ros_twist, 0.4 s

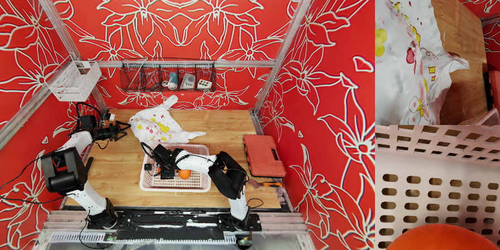R 235 65 52, 20 31 -93, 97 9 24, 69. L 413 285 181, 53 -76 -37, -12 -50 86, 92. Camera -139 -67 871, 65 1 -76, 1 -100 0

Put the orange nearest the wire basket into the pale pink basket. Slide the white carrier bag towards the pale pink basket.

right_twist: {linear: {x: -0.001, y: 0.001, z: -0.002}, angular: {x: -0.01, y: 0.00, z: 0.00}}
right_gripper: {position: 0.065}
left_twist: {linear: {x: -0.001, y: 0.000, z: 0.002}, angular: {x: 0.00, y: 0.00, z: 0.00}}
left_gripper: {position: 0.092}
